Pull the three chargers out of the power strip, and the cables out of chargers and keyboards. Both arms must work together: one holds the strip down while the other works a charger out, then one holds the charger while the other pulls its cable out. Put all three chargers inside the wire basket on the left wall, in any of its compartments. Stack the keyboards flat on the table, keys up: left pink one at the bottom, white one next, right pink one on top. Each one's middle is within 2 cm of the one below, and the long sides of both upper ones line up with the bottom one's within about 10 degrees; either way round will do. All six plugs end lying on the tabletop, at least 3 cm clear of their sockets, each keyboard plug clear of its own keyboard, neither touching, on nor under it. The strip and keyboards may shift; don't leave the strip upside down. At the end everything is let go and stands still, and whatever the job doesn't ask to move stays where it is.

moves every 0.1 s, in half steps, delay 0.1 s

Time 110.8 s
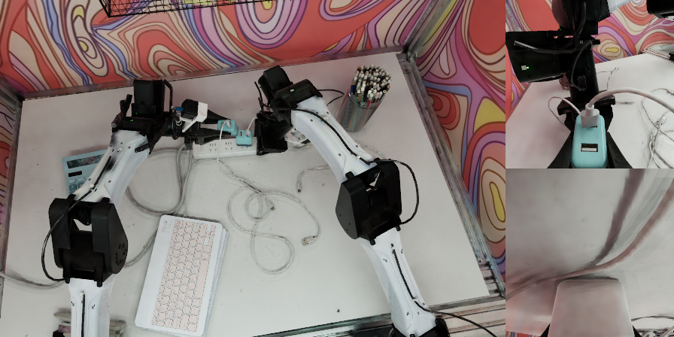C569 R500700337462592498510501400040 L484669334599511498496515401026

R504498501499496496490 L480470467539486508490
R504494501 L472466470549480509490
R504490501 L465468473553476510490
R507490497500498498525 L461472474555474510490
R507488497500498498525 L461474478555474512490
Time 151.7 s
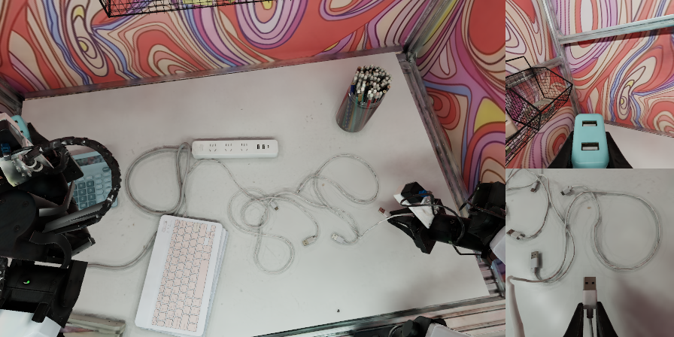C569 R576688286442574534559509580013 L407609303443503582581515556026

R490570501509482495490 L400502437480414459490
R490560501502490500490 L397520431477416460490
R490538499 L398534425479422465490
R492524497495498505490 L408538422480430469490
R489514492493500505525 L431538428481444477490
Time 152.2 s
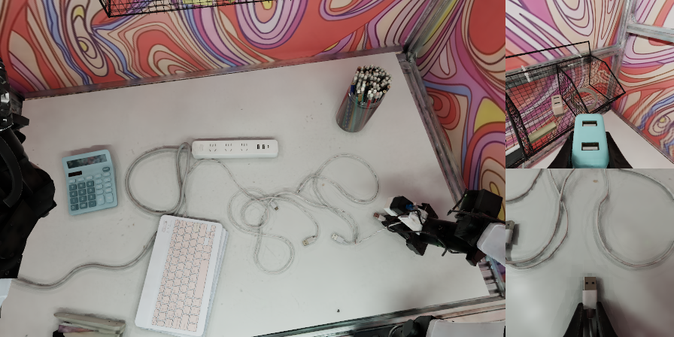C569 R577699287443574535550497587013 L389600297415524547548496588026

R486512486489500507525 L449532434482454483490
R489478478487500508520 L471526445483470492490
R494442473486500510500 L484518455484480498490
R500416474487500508500 L491512462486488502490
R505402480493500507500 L492504471487490504490
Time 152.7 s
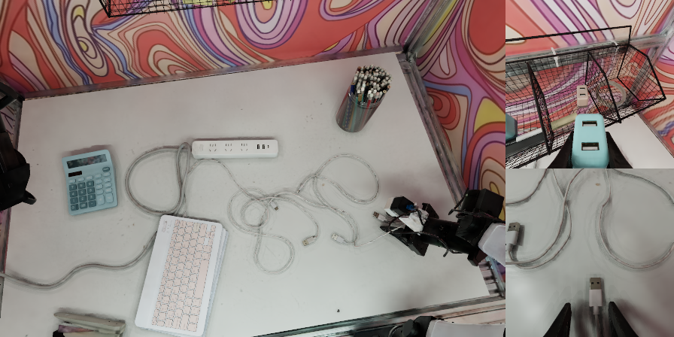C569 R577695287443574535549497587036 L382604291412537529529495596026

R499434478489500508500 L493500477489492507490
R490470472484500510500 L493498479491492507490
R486492474484500512500 L492498483493494507490
R490494482487502508500 L493498489495496505490
R494494487491502507500 L497498493
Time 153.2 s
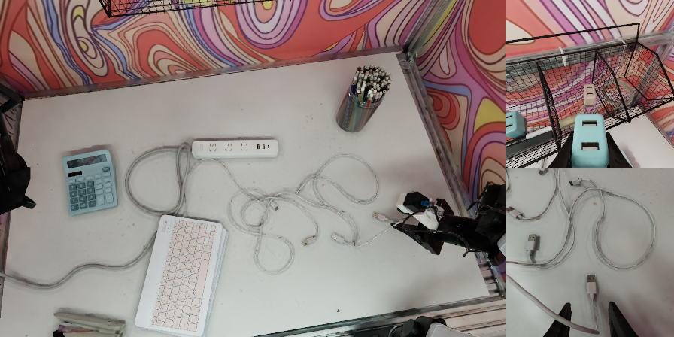C569 R578686286443574535549497587036 L381605289410537525527499596026

R495494489491502507500 L499500496
R497494493493502505500
R498494498
hold
hold
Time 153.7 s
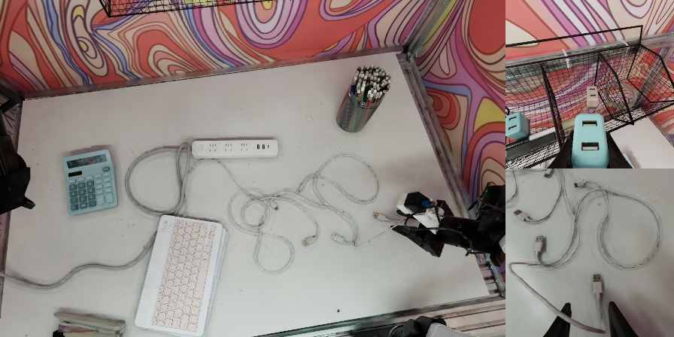C569 R577685284441574532549501587036 L381604288409535524525500597026

hold
hold
hold
hold
R518482490 L474502496501492496490
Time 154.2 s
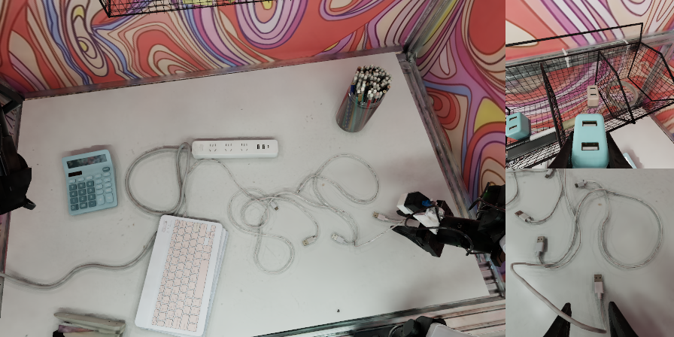C569 R577685284441574532549502587036 L381605288409536523526501597026

R535464481 L446506494501482494490
R538432473500502500500 L412514492501470490490
R525412465496502501500 L395528499500466486490
R475388464490512501490 L401550502499470480490
R434372466482522501490 L415562502497474475490
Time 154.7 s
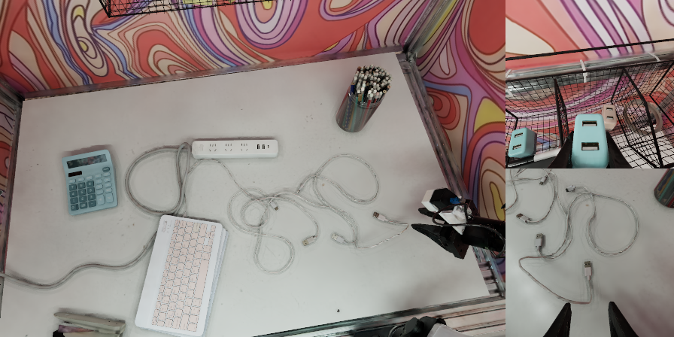C569 R585674283443574537555501584035 L365605286408537508508500600026

R372406476475532503494 L431570500500480474490
R338446487469542506500 L441574502502482474490
R325492497463554507500 L451578501501486476490
R336516515463568505500 L456580498499488478490
R341522538467578501500 L467582493493492481490
